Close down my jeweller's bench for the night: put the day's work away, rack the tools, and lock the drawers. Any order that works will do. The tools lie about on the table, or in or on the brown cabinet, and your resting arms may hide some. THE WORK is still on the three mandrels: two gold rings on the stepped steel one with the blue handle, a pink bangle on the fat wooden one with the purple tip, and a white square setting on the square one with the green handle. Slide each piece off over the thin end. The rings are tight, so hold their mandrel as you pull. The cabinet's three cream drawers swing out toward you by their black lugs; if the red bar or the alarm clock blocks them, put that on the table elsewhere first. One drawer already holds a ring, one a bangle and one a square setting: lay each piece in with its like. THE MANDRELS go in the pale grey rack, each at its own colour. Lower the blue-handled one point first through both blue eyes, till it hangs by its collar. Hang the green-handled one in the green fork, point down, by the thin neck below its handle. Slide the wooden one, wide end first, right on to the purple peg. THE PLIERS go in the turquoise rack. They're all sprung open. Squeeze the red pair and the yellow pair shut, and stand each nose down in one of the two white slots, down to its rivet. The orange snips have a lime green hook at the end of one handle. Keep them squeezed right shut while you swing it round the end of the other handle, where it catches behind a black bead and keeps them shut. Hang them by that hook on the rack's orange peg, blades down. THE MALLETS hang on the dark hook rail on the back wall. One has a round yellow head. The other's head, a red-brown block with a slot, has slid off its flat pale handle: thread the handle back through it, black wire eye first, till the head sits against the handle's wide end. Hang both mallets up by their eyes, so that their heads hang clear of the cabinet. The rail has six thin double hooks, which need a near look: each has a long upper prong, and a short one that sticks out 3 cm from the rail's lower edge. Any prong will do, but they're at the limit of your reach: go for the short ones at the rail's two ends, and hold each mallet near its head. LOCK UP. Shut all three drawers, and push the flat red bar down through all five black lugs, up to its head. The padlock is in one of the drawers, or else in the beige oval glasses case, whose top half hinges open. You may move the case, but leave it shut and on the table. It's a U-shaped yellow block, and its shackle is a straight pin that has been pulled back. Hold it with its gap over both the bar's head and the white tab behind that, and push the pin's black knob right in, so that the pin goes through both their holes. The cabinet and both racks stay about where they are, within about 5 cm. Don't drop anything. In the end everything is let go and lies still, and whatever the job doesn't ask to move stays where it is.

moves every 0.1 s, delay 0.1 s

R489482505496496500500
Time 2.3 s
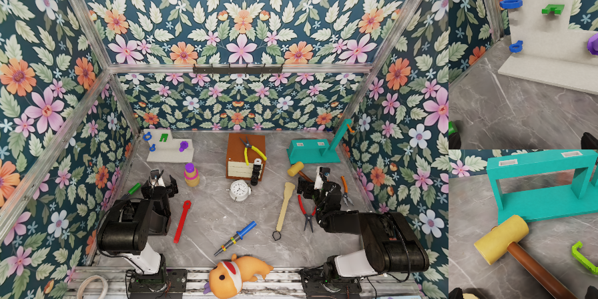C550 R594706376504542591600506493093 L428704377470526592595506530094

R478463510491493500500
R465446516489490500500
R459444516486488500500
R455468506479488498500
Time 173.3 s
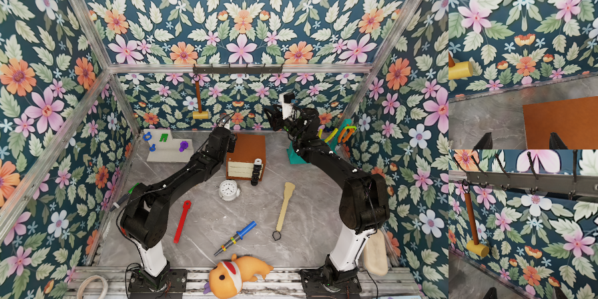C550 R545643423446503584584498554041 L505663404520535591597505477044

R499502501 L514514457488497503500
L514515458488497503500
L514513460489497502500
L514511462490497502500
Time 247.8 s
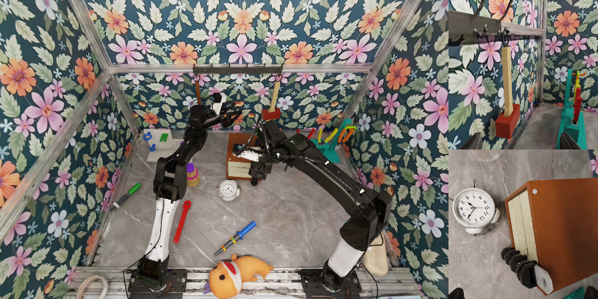C550 R524671372471587539516464592091 L516653434591485539539501408060

R485544488490485482500
R485545488490485482500
R485543490491486483500
R482549489490486482500
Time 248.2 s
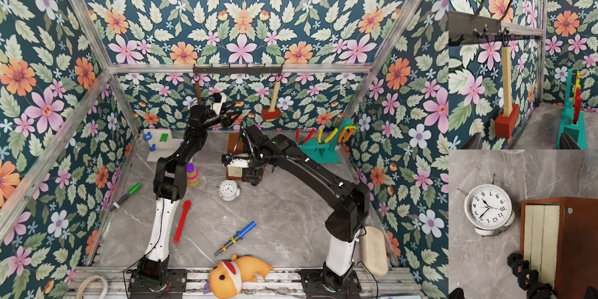C550 R517679371476592532499466594091 L516653434591485539539501408060

R483552489490486482500
R483551490490486482500
R491542490491490485500
R495538489492491486500
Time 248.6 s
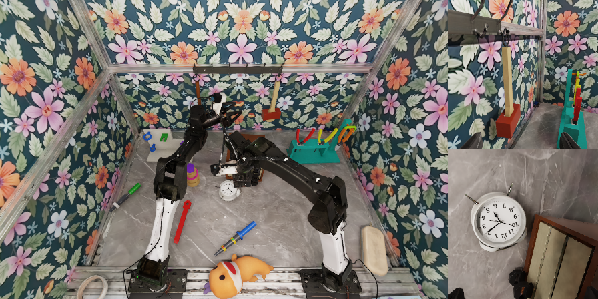C550 R509689370483595527484471594091 L516653434591485539539501408060

R498535490492492487500
R496534491492492487500
R496537490492493487500
R499537488491493487500
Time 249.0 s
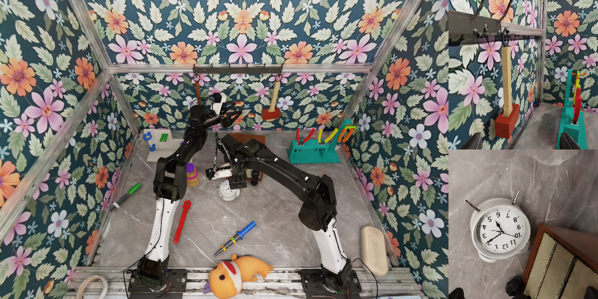C550 R506693371486596525477472593091 L516653434591485539539501408060

R501534487491494488500
R502530489492495489500
R502529489492495490500
R502530489492495489500
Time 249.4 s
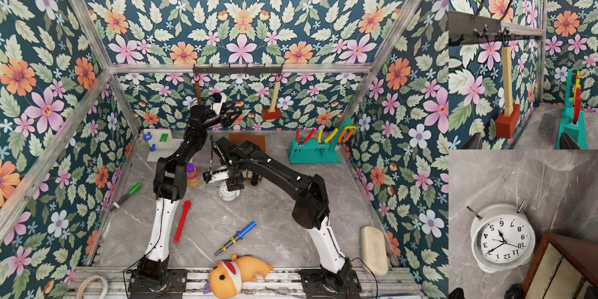C550 R504696371488596524473474593091 L516653434591485539539501408060

R502531488492495489500
R504529488492496490500
R507527487492497490500
R508524488492498491500
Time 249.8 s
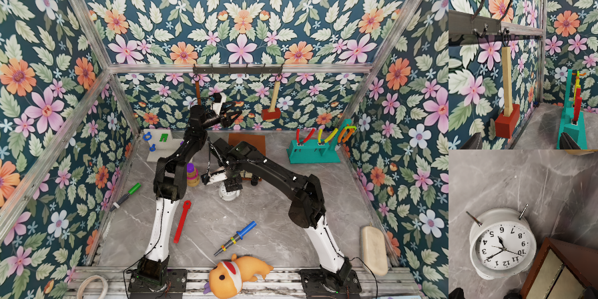C550 R503698371489597523470475592091 L516653434591485539539501408060

R507524488493498491500
R507524489493498491500
R507524489493498491500
R507521489493499492500
R506514491495499494500
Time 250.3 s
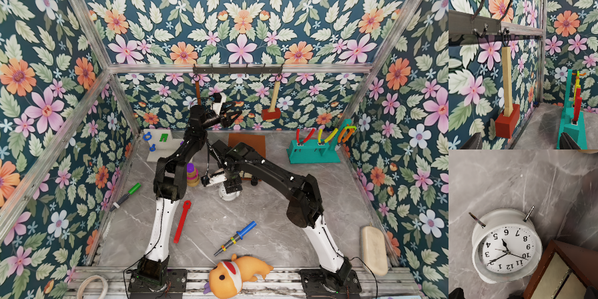C550 R503703369493598519468480593091 L516653434591485539539501408060

R504504495497500497500
R502498499
R500497500
hold
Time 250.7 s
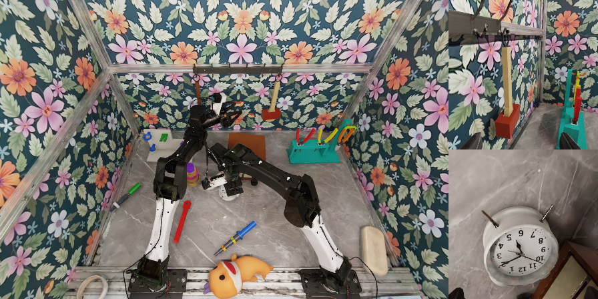C550 R504703368496598517467483593091 L516653434591485539539501408060

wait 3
R499513503
R499522504
R499529505
R499530506
